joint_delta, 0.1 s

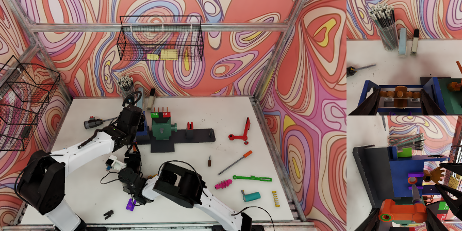R joints 68 140 75 64 66 -85, 339 119 85, 100 2 -1, 1 -6 100, 60. L joints -33 97 69 -8 -30 -17, 445 119 182, 85 5 -52, 2 -100 -5, 55. Camera -129 -56 880, 64 0 -77, -1 -100 0

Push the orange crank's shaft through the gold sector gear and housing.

R488515515501493487488 L500500500502500501488
